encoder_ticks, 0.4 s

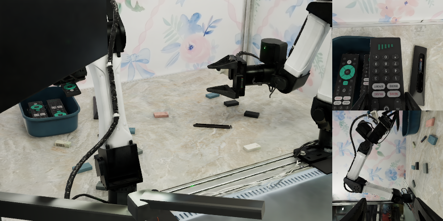R joints 18 85 16 70 -57 91, 247 -79 171, 26 96 -1, -1 -1 -100, 64. L joints -3 109 80 -16 6 -1, 520 256 129, 69 -16 -70, -12 -99 10, 44. Camera -829 658 639, 80 -44 -40, -48 -88 1
2247,3018,2225,2845,1395,3079,64,2017,3287,2960,1867,2120,2037,44

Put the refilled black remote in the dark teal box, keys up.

2247,3018,2227,2845,1395,3077,65,2032,3321,2959,1897,2087,2084,29
